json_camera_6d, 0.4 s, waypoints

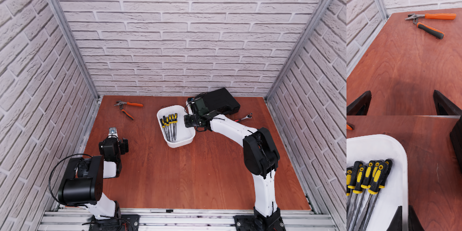R 83 26 990, -30 3 95, 94 -14 30, 5. L -312 137 953, -30 -35 89, 95 -6 30, 85. Camera 886, 1 -63 -78
{"right": {"position": [0.083, 0.026, 0.990], "rotation": [-0.142, -0.990, -0.012, 0.943, -0.139, 0.301], "gripper": 0.005}, "left": {"position": [-0.312, 0.137, 0.953], "rotation": [0.053, -0.935, -0.351, 0.951, -0.060, 0.303], "gripper": 0.085}}

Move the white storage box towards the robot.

{"right": {"position": [0.110, 0.099, 0.932], "rotation": [-0.039, -0.998, -0.051, 0.974, -0.049, 0.219], "gripper": 0.000}, "left": {"position": [-0.312, 0.137, 0.952], "rotation": [0.053, -0.935, -0.351, 0.951, -0.060, 0.303], "gripper": 0.085}}
